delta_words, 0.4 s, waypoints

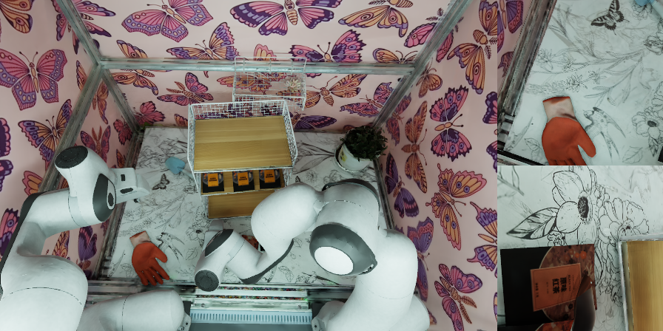R -102 1055 259, 2 82 58, 3 -58 82, 5. L -386 815 319, 0 100 0, 95 0 31, 78. Camera 1133, 1 87 49, 100 -1 0

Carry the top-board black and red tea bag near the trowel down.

R up 5 near 2 tipaway 0 open 40 L right 0
